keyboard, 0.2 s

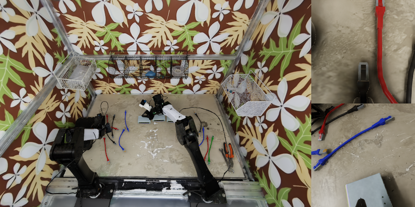R -110 820 582, -80 59 5, 26 27 93, 0. L -396 869 508, -21 77 60, 94 -1 34, 5. Camera 886, -1 76 65, 100 2 0

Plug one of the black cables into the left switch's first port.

R> f3 L> d1 r25 s1 x5
